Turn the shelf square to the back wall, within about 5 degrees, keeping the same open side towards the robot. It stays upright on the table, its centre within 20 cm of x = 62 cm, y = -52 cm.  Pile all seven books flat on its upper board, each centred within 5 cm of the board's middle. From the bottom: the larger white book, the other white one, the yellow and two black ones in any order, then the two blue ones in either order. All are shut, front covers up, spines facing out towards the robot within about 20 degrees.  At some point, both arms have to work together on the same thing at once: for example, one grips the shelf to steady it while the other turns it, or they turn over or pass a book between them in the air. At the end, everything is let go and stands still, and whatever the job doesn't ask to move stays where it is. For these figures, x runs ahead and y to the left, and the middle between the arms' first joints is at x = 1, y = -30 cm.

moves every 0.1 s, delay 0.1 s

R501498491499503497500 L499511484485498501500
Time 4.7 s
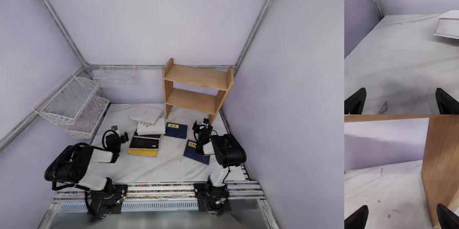C551 R559672373521514597598501478092 L397686353470540587595513527092

R502496482497506493500 L498523468469496503500
R509486480499504493500 L505477487482496502500
R513472483504499494500 L512430510499496501500
R529465490508500497500 L542405535523503496500
R541468493508502498500 L568401549538510492500
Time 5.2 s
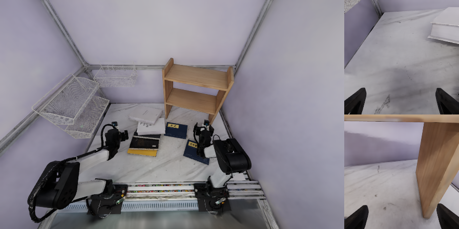C551 R561670367524514596597495476092 L401673354471546584596515525092

R537476496506504499500 L596438545535519490500
R527481496505504499500 L608458543532523490500
R512487497503502499500 L613471538527526491500
R505490498503501499500 L615475535525527492500
R502491498 L614484533521528494500
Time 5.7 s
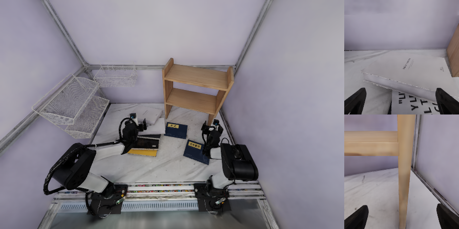C551 R575664366532509594595496468092 L442661371502520598600502497092

R502491498 L615495531517528497500
R502491499 L597504535510522499500
R502491499 L580510539505517501500
R502490499 L546500538504508499500
R501491499 L523495535504501499500
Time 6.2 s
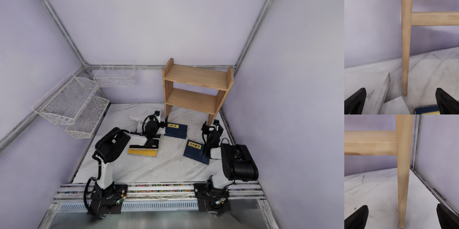C551 R575664365532509594595496468092 L482666386532509594595502468092

R500492499 L508496521
R500495500 L502498512
R500497500 L498501505
R500497500 L498501504
R500498500 L498501504
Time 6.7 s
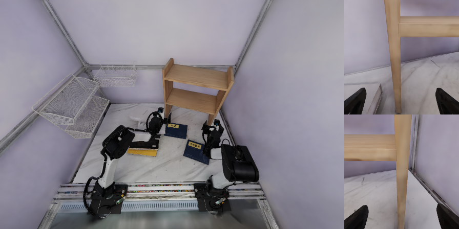C551 R575662365532507594595496468092 L486665392533506594594501467092

L499501503
L499500502
hold
L500498501
hold
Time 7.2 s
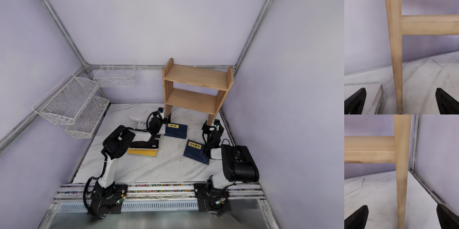C551 R575662365532507594595496468092 L486666393532506594595502468092

hold
hold
hold
R500502504499500501500 L502504503498501501500
R500503508498499501500 L503508506496501502500
R503504517 L505508514495502502500
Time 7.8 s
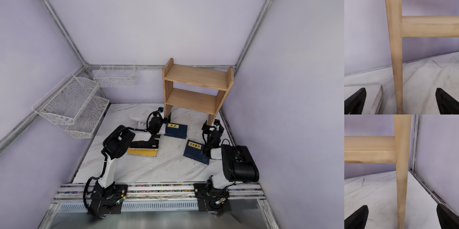C551 R575662365532507594595496468092 L486666393532507594595502468092

R506505525497499501500 L507507520495502502500
R508507531497499501500 L508503524497502501500
R509510531496500501500 L508500524
R507509525497500501500 L507496519500502499500
R506507520 L506492514502501498500
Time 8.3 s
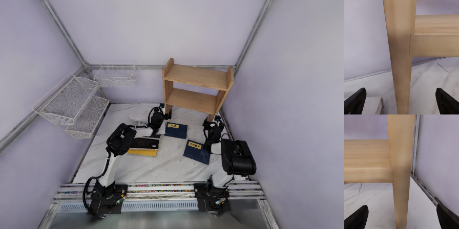C551 R578660373532505595595497468092 L487665403531508595595503469092

R504507513 L505495507
R502508509 L504498502
R500510507497500501500 L503500499
R500511506497500501500 L503500499
R500510506497500501500 L503500499
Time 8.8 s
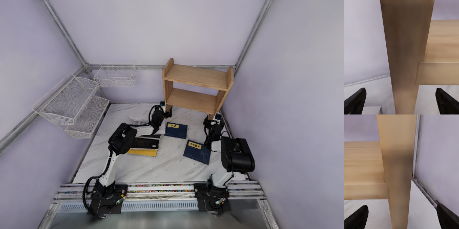C551 R579660376532505595595497468092 L488663406530506595595502469092

R500508506 L503500499
R500506505 L503500499
R500504503 L503500499
R500503501
R499502501
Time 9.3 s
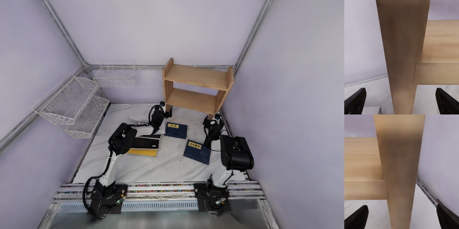C551 R579662377532507594595497468092 L488663406531506595595502469092

hold
hold
hold
hold
R500500500500501500460 L500500500499500499460
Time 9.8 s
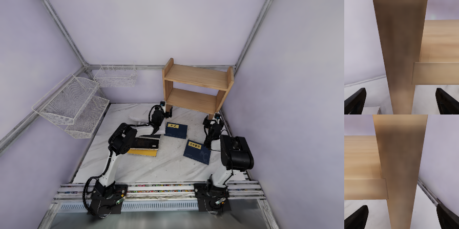C551 R579662377532508594595497468092 L488663406532506595595502468092

R500500500500500500460 L500500500499500499460
R500500500500500500460 L500500500500500499460
R500500500500500500460 L500499500500500500460
R500500500500500500460 L499499500500500500460
R500500500500500500476 L500499500500500500477
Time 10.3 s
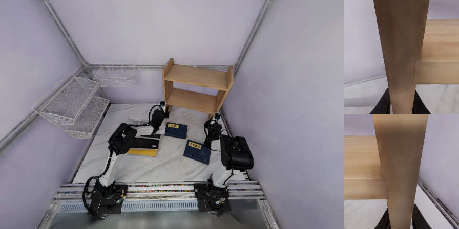C551 R579662377532508594595497468020 L489663406532507595595501468019

R501500499500501500486 L500499500500500500487
R501500499500501499486 L499499500500500500487
R501500499500501499486 L499499500500500500487
R501500500
R500500500500500500490 L499499500500499500490
R497501502500497500490 L496500500500497500490
R494501504500494500490 L494501501500495500490
R494503510499489500490 L494502499499491500490
R493505516498484500490 L493503498499486500490
R498506523498480500490 L493503496499482501490
R500509526497478501490 L495504494499479501490
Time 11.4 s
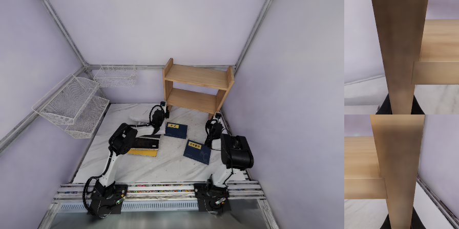C551 R581662380528507596596498473015 L489663405529507596596501471014

R502510527496478501490 L497505493499478502490
R503511526495479501490 L497505492499478502490
R503512525495480502490 L498505491499478502490
R503513525495480502490 L498505489498478503490
R505511524496482502490 L501505489499480502490
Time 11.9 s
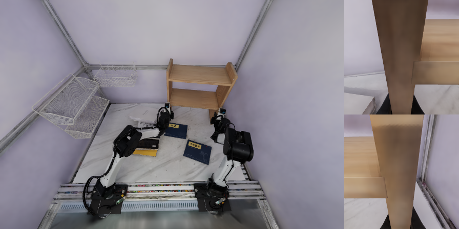C551 R589662392511507599599498489015 L495663401512507599599501488014

R507510524496484502490 L503504488499482502490
R509506519498490501490 L507501490500488502490
R512503514499496501490 L510499492501494501490
R508503507 L507499494501497501490
R505503503 L505499495
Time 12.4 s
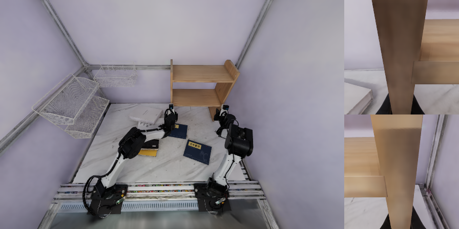C551 R594662399501506600600498499015 L499663399502507600600501498014

R504503502 L504499495
R504503501 L504499495
R504503501 L504499495
R504503501 L503499496
R504503501 L503499496
R503503500 L503499497
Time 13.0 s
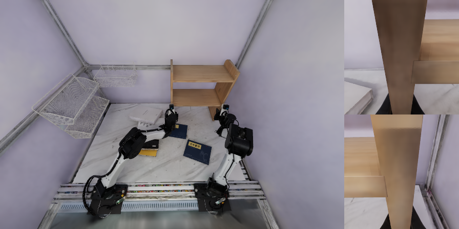C551 R594662400500506600600498500015 L499663399501507600600501499014

R503503500 L502499498
R502503500 L502499499
R502503499 L502499499
R502503499
R502503499
R502503499
R502503499
R502503499
R502503499
R502503499
R502503499
R501502500500500500540 L500498499500499500540
R500501500500500500540 L499497499501499499540
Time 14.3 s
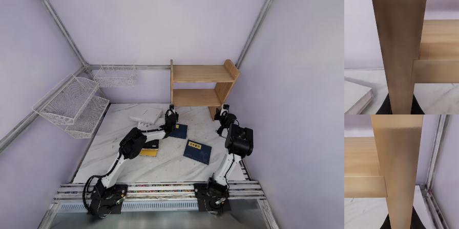C551 R594662400500506600600498500020 L499663398500506600600502500019

R497496493501498499536 L497494493502498497540
R488486486504494497507 L487494492502496494523
R484479469505492497500 L477491477501496493517
R483472455506492496500 L472487461500498494506
R486461463509493495500 L464475457497505490500
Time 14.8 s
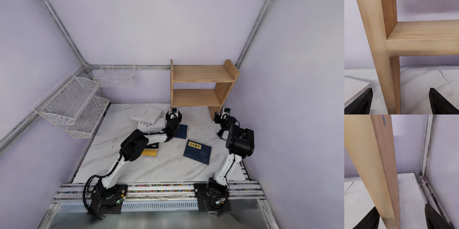C551 R598671393506516599600503494060 L502665390501505600600505499074

R486456479511493494500 L459459462497512484500
R484462494511492493500 L451468487489517469500
R481471497509492494500 L448487508480521457500
R481473498509492494500 L439514525469519448500
R482472498509492494500 L433538527460518445500
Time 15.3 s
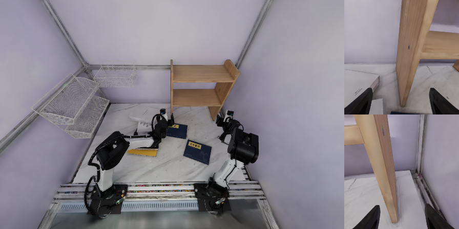C551 R600667386508515599600503492060 L488654380519510598597483483075

R482471499509492494500 L430544516455515443500
R482471499509492494500 L428538504453511441500
R484473499509492494500 L429524489454507441500
R488478500507494495500 L431513480456503441500
R491488501504495497500 L434508469457501442500
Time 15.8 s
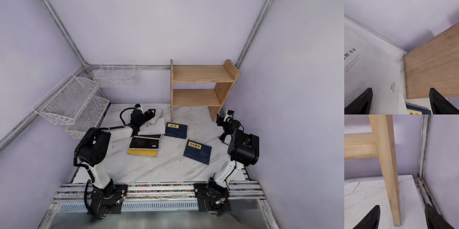C551 R598662386505509599600501495060 L457664390539532586567426497075

R495497501501497498500 L437508462457500443500
R497502500 L438503461464499449500
R499503500 L437496463471497454500
R500503500 L443499475484496470500
R501503500 L449505486495495483500
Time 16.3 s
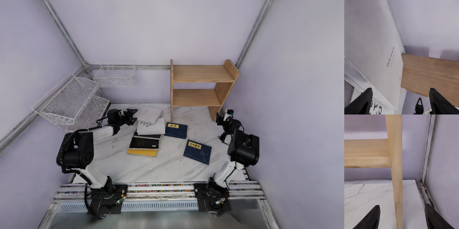C551 R596660386501506600600498499060 L428664385552535578520406529075

R501503500 L460521494498496492500
R501503500 L467536498498497496500
R501503500 L472549495491496495500
R501503500 L475550490487495493500
R501503500 L481532487489496492500
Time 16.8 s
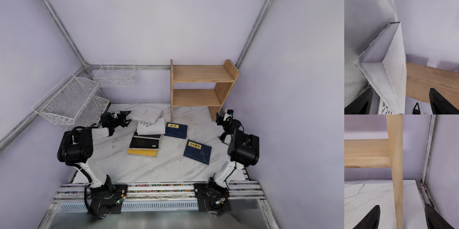C551 R596660386501506600600498499060 L415673386549533580515406530075

R501503500 L486517488492497493500
R501503500 L489510488493498493500
R501502500 L490509488493498493500
R501502500 L490509488493498493500
R500502500 L490510488493498493500
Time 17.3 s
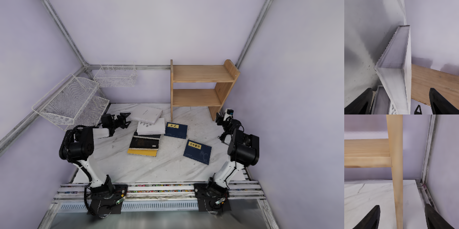C551 R596660386501506600600498499060 L414677386548535580514407533075

R500502500 L492509489493498493500
R500502500 L497507491494499494500
R500502500 L501503494496500496500
L502501497498500497500
hold
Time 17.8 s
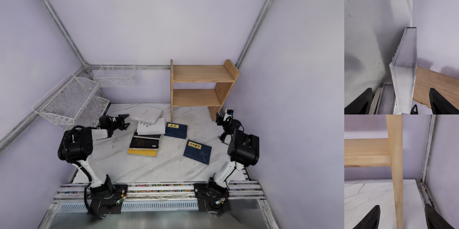C551 R596660386501507600600498499060 L411679384549537579508408538075

hold
L499498500
L499498500
L499498501
L499497501
L499497501
L499497501
L499497501
L499499509501497502500
L499501516501495503500
L506504528501495503500
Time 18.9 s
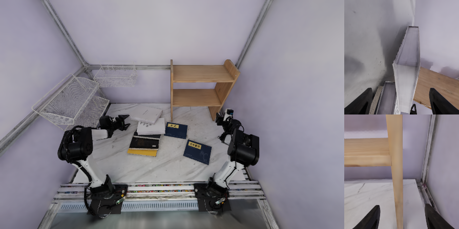C551 R596660386501507600600499499060 L411680383549538579507408540075

L512506538501496504500
L518509536501500503500
L519511528500502502500
L511510517
L505509511
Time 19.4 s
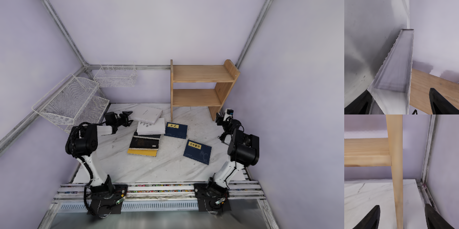C551 R596660386501507600600499499060 L416680393548537580510408537075

L502509506
L501509506
L502508504
L501505503
L501502501
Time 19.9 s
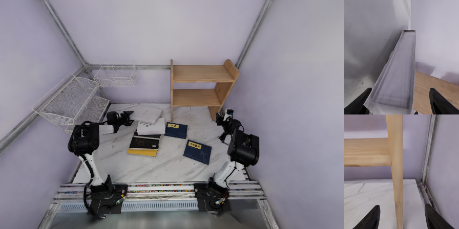C551 R596660386501507600600499499060 L417682395547538580510408538075

hold
hold
hold
hold
R496502490496498503521 L500501499499500499460
R492504479491495506521 L500502498498500499460
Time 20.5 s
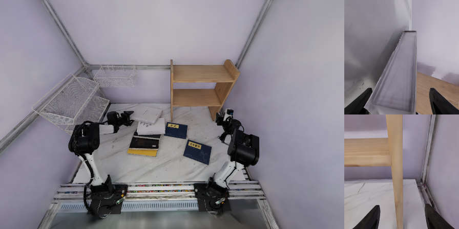C551 R595660386501507600600499499065 L417682395547538580510408538065

R491490463491495511511 L500500497498500499460
R491468454494495514500 L501501495496500500461
R489453464498496520500 L501505489492500500464
R482453479499494526500 L501505487489500500465
R475464493496491530500 L502497482487500500465
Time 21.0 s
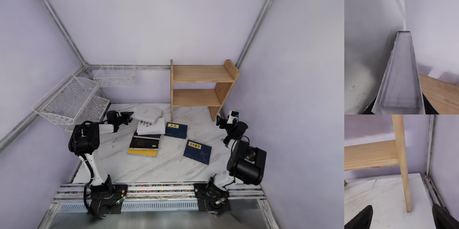C551 R592651373496513599599512503080 L417679397547536581510407536036

R472468501494489532500 L503490477484500499490
R469461503495488531500 L506470475490505503490
R466455501496488530500 L508452475497509507490
R465453497495488529500 L522430475517522519490
R465453494494488528500 L536410475536535530490
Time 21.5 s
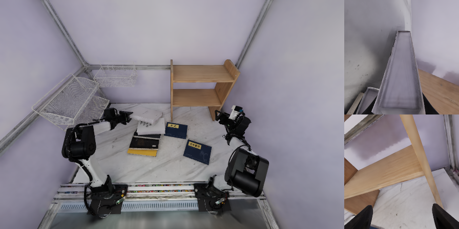C551 R583639373480514597588546512080 L418673391548546575515412545036

R464453491493487528500 L550403468550545536490
R464453488492487528500 L558405461556549539490
R463453485491487527500 L558414452557547537490
R463453483490487526500 L554419447558545535490
R463453479490487525500 L550422440560542532490
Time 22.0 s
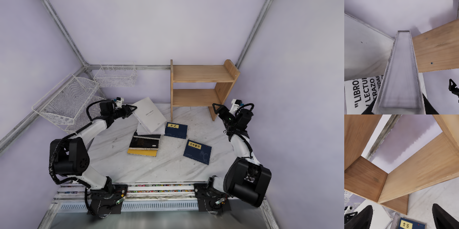C551 R570624371463512592566573517080 L435644380568532566558421479036

R463454477489487524500 L546424435562541530490
R464455474488487524500 L543425430565539527490
R464456472488487523500 L540427426567538525490
R465457469487487522500 L536429433569536522490
R465459467487487521500 L533432441571535519490
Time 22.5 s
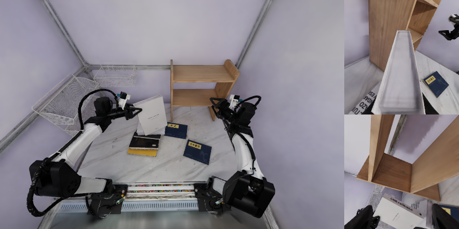C551 R558609364447509584540591515080 L452620359587519546549481415036

R466459464486487520500 L530437452572533516490
R466461462486488520500 L527443458572531513490
R467462460485488519500 L524447460572530510490
R468464459485487518500 L522452461572529507490
R470464457485487516500 L520458462571528504490
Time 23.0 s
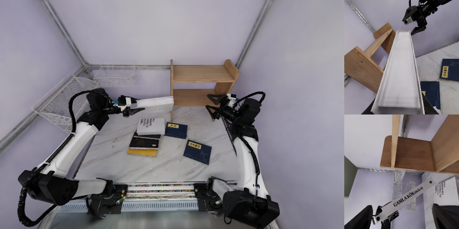C551 R546595353434507574515599504080 L464596345598507521512562423036

R470465455486486515500 L518462461570527502490
R467464454490482511500 L516463461565525499490
R465462453495478508500 L514463461560523497490
R462464470501471503500 L510472470542517497490
R461468485505465500500 L506480479525511497490
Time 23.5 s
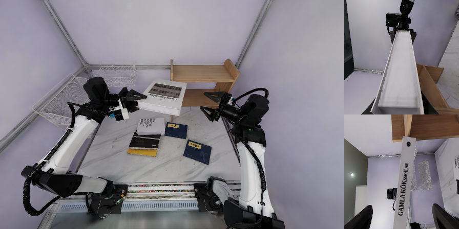C551 R534582339419504559501600495080 L472580334600503494496599490036

R469477507504472499500 L502492490508505499490
R479485519503482499500 L501497497498501500490
R491494516501492500500 L500498499
R495490500504496499500 L499498498
R498488491506498499500 L499497497
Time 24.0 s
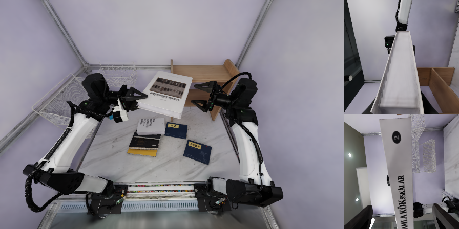C551 R524577345406503535501600494080 L473576332599503489497600502036

R498488491505498499500 L499497496
R498491492504499499500 L499497496
R498491492504499499500 L499497496
R499493494504499499500 L499498496
R500496495 L499498497
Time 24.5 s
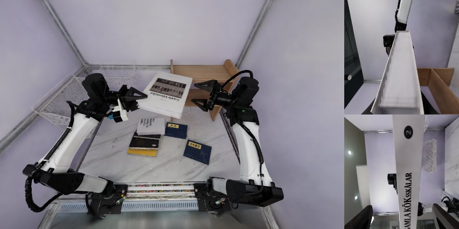C551 R524575344406502534502600498080 L473576332599503489497600501036

R500498496 L499498497
R500499498 L499498497
R500498498 L499498497
L499498498
L499498498
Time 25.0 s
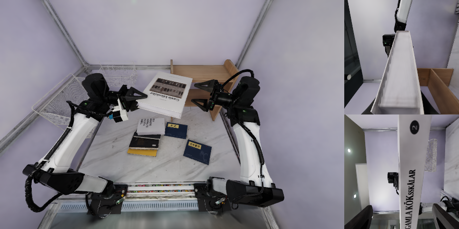C551 R523574343406502534502600499080 L473576332599503489497600500036

L499498498
L499498498
L500499498
hold
hold
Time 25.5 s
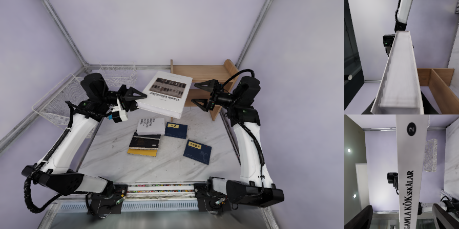C551 R523574343406502534502600500080 L473575331599503489498600501036

hold
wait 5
R497499509501503501500 L500502501
R493497518503506501500
R481499524503504501500
R473503529502503501500
